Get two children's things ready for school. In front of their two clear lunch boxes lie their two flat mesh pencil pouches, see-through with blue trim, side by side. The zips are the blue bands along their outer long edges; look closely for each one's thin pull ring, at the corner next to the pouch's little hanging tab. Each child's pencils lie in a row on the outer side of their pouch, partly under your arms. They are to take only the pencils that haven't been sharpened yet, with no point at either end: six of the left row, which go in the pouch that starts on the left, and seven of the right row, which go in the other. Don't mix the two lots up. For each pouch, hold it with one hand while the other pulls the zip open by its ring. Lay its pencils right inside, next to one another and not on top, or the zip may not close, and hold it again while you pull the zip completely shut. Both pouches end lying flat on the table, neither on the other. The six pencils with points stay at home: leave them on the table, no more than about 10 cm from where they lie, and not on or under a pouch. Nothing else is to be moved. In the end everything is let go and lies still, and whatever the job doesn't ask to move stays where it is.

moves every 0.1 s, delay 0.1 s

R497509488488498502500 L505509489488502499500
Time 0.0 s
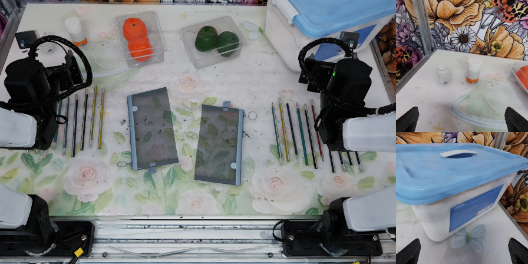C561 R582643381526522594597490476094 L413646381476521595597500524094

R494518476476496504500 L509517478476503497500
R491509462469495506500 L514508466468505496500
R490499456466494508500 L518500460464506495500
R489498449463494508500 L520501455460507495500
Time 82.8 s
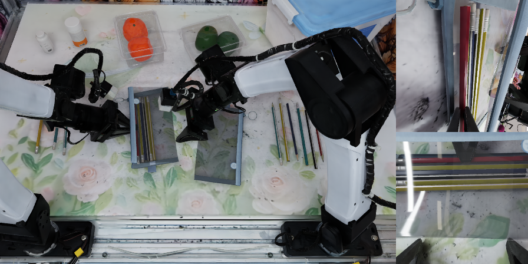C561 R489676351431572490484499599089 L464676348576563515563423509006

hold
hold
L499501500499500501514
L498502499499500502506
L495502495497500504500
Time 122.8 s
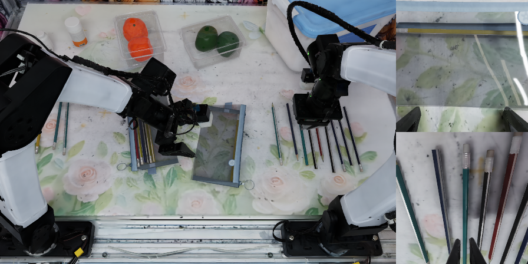C561 R569670349501600501600499500011 L502677342570571491487501401089

R501507504501501501505
R502514507503501501505
R502518506
R500519502
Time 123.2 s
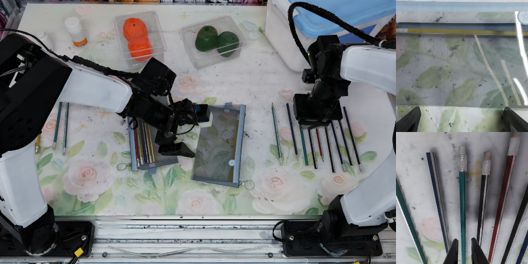C561 R570672350501600501600499498015 L502677342570571491487501401089

R499517496499499501500
R499514493
R499510494
R498507494
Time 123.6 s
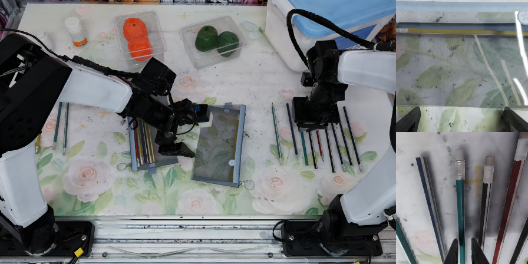C561 R571676350501600501600499498015 L502677342570571491487501401089

R498506495
R498505495
R498505495
R498505494
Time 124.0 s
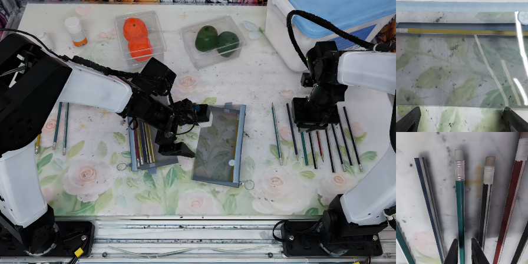C561 R571676350501600502600499498015 L502677342570571491487501401089

R499504495
R499502498
hold
hold
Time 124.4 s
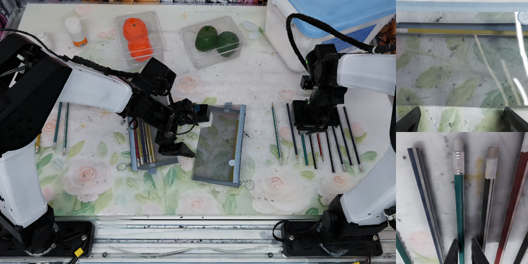C561 R571677349501600501600499498015 L502677342570571491487501401089

R499501499500500500485
R499501499500500500485
R500501499499500500494
R500501499499499500495
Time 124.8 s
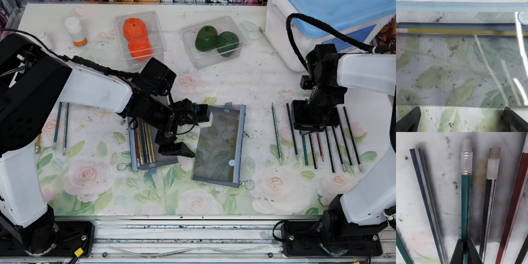C561 R570677349501600501600499498006 L502677342570571491487501401089

R499501499499499500495
R496490495498499502495
R493479492496499504495
R479473494500500515495
R464469498504501526495
R452468500508503537495
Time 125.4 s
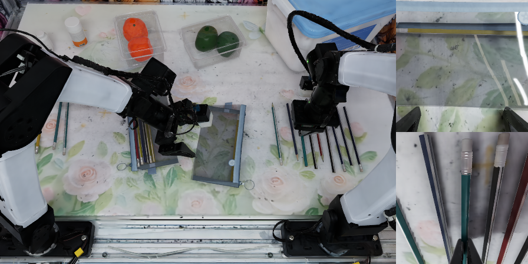C561 R568674347494600499600506497006 L502677342570571491487501401089

R446469497509503544495
R444474493509503547495
R443474495510503548495
R444477498511503548495
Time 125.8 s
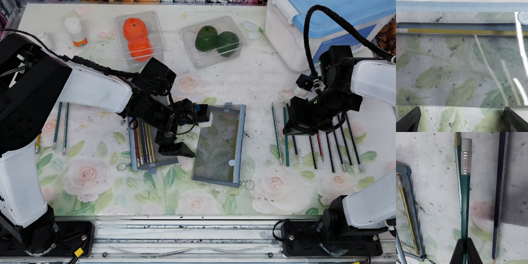C561 R555669344458591505590542494006 L502677342570571491487501401089

R446479500512504547495
R455485501511504540495
R464488503510504532495
R467492512509503520495
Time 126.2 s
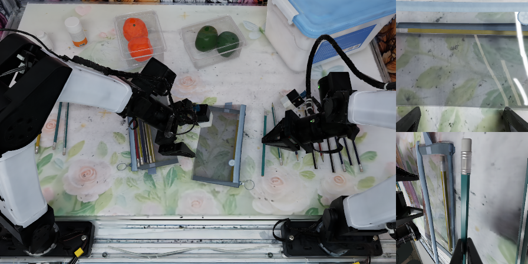C561 R543670338427568511567574490006 L502677342570571491487501401089

R466499516508502511495
R466502514506500506495
R469504511504500505495
R480505508503500503495
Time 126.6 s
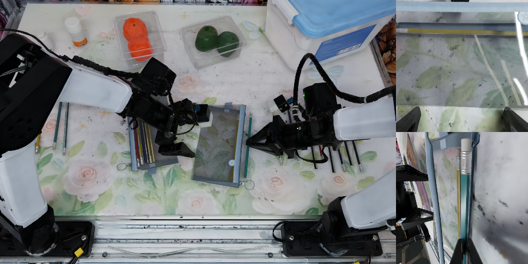C561 R533672338420559513559581492006 L502677342570571491487501401089

R486506506503499502495
R493504504502500501495
R496502502
R498499502
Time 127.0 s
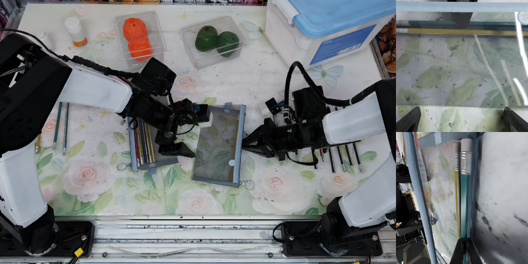C561 R530675338420558512558581491006 L502677342570571491487501401089

R498498503
R497498503
R497498503
R498498503
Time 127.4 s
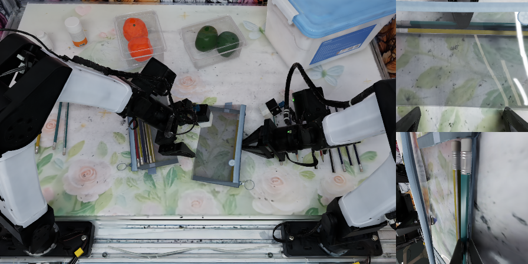C561 R530675338420558513558581491006 L502677342570571491487501401089

R498498503
R498498503
R498498502
R498499501
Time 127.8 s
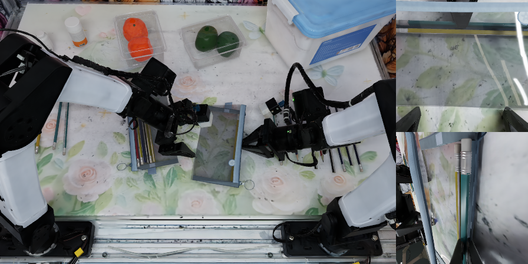C561 R530675338420558513557582492006 L502677342570571491487501401089

R499499501
hold
hold
hold
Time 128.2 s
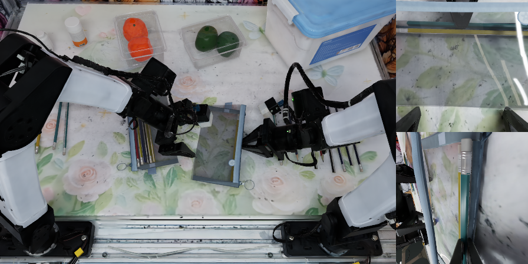C561 R529675338419558513557582493006 L502677342570571491487501401089

R496501502499500500495
R493502503498500500495
R490501503
R490500503
R494502499498500499495
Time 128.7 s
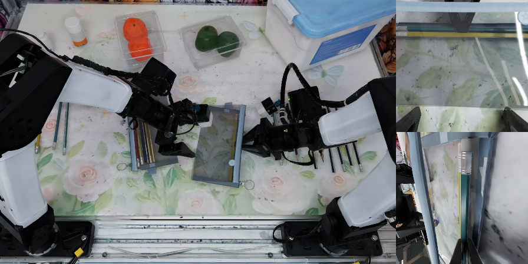C561 R527675338419557512557582493006 L502677342570571491487501401089

R499505496497500498495
R505504496497500495495
R509502496496501493495
R507500498498500493495
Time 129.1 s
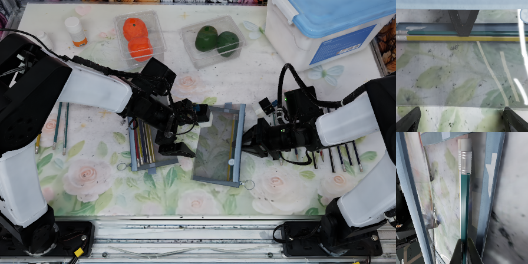C561 R526675338419558511557582492006 L502677342570571491487501401089

R505499499500500494495
R503499500501500496495
R502499500501500497495
R502499500
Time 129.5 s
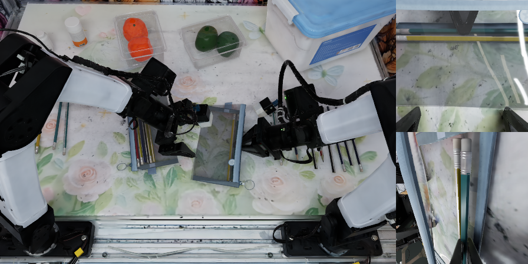C561 R527675338421561510560579491006 L502677342570571491487501401089

R502499501
R502499501
R502498501
R502499500
hold
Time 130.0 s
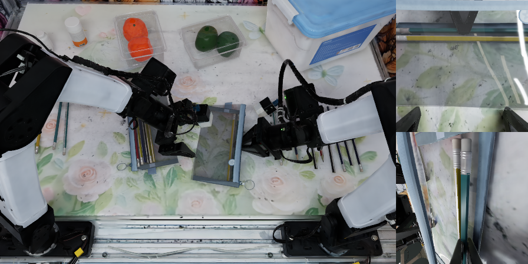C561 R527675338422562510561579490006 L502677342570571491487501401089

hold
hold
hold
hold
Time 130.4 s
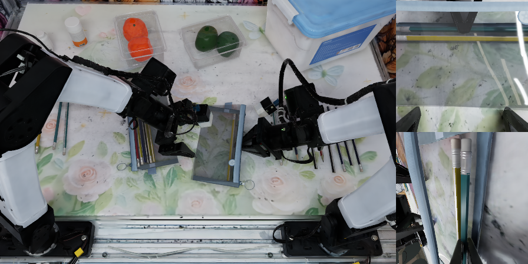C561 R527675338423563511562578491006 L502677342570571491487501401089

hold
R500500499499499499514
R502502498499499497505
R506503494497498495500
R510506490495499493500
R519501487494498493500
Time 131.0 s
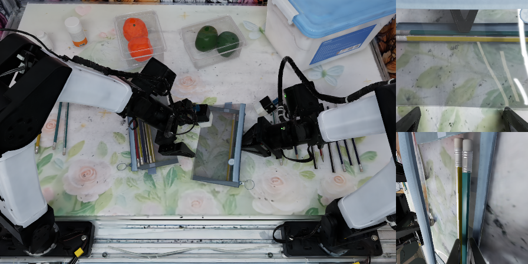C561 R528675338424564509564577492010 L502677342569571491487501401089

R527497484493498492500
R537491484494498488500
R543486485496498485500
R554488491495496474500
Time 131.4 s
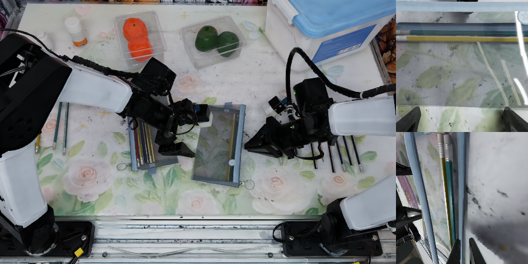C561 R535672336430571507571570491010 L502677342569571491487501401089

R564494496493494465500
R572499504492493458500
R578503507492493455500
R579510507491494455500
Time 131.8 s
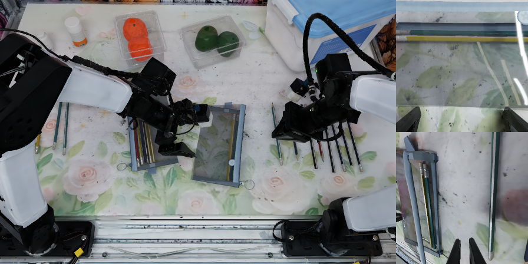C561 R552667342456589508589545495010 L502677342569571491487501401089

R578512509492495456500
R560513508493497467500
R543512507494499477500
R525509503495501487500
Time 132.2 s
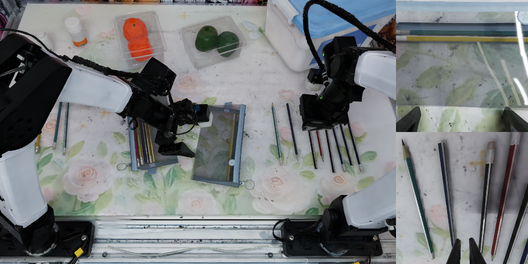C561 R571669347492600504600508499010 L502677342569571491487501401089

R515507500496501493500
R509504498497502497500
R506504497497502498500
R505504497497502499500
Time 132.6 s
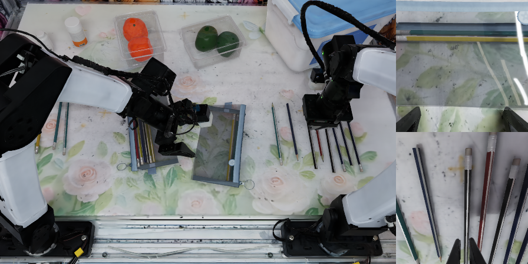C561 R574669348500600503600500500010 L502677342569571491487501401089

R504504497497502499500
R503504498
R502503499
hold
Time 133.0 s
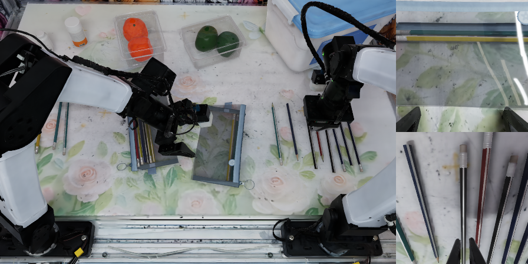C561 R575670348501600501600499499010 L502677342569571491487501401089

hold
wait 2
R499506503502503501505
R497513507504506501505
R497517505503505501500
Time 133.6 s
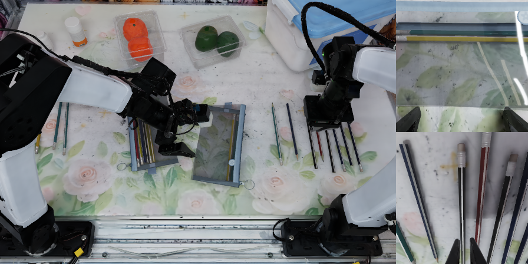C561 R576671348501600501600499498013 L502677342569571491487501401089

R497521500501503501500
R497518495499501501500
R497515493498500501500
R497510494
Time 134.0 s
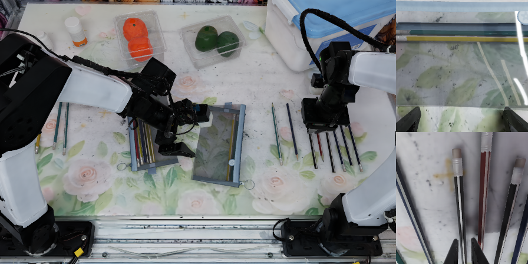C561 R576675349501600501600499494014 L502677342569571491487501401089

R497507495
R497506495
R497505495
R497505495
R497505494
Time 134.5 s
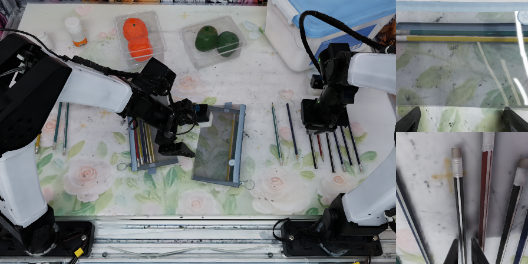C561 R576676349501600501600499494014 L502677342569571491487501401089

R498505495
R499503497
hold
hold
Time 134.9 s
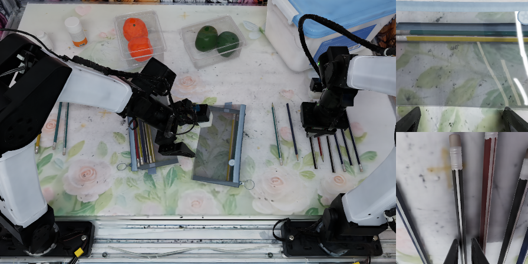C561 R576677347501600500600499494014 L502677342569571491487501401089

hold
R499501501501500500485
R499501500501500500485
R500500500500500500494
R500501500500500500495
